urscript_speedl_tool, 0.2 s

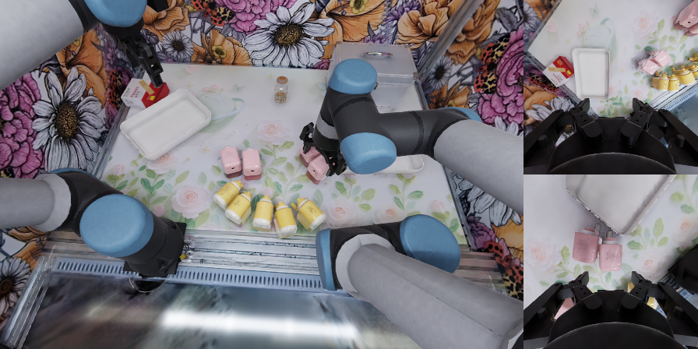R 159 579 348, -1 100 0, 61 1 -79, 85. L -264 385 469, -3 100 -1, 70 1 -71, 85. Camera 689, 0 88 47, 100 0 0

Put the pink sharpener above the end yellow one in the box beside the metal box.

speedl(in_tool([0.005, 0.001, 0.014, 0.00, 0.00, 0.00]), a=5) # right
rq_move(87) # right
speedl(in_tool([0.000, 0.000, 0.000, 0.00, 0.00, 0.00]), a=5) # left
rq_move(0) # left
